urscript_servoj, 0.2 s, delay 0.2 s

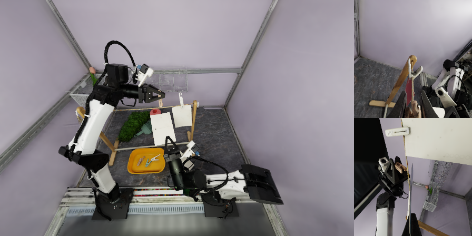R joints 83 75 34 83 57 47, 179 -25 369, 89 29 36, 37 0 -93, 1. L joints -23 108 137 -50 68 -4, 331 1 491, -4 -99 -14, -92 -2 39, 17. Camera -49 -63 792, 64 0 -77, -1 -100 0
servoj([1.4465, 1.3133, 0.5874, 1.4476, 1.0004, 0.8155]) # right
rq_move(252) # right
servoj([-0.4021, 1.8862, 2.3830, -0.8670, 1.1807, -0.0613]) # left
rq_move(209) # left

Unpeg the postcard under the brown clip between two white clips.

servoj([1.4473, 1.3102, 0.5833, 1.4591, 1.0059, 0.8073]) # right
rq_move(255) # right
servoj([-0.4054, 1.8912, 2.3791, -0.8266, 1.1709, -0.0999]) # left
rq_move(245) # left
